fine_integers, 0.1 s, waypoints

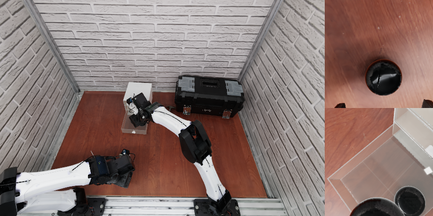R 424 95 112, 36 46 -81, 72 -69 -7, 50. L 118 136 72, 24 -8 -97, -31 -95 0, 70. Camera -116 -48 884, 63 -1 -78, 1 -100 1
42383,9526,11193,-25299,-10345,-7644,4957,11805,13638,7188,30369,-4838,3926,7032

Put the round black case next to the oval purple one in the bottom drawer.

44110,12018,10150,-24737,-10823,-7689,3888,11805,13638,7188,30316,-4928,3910,7082
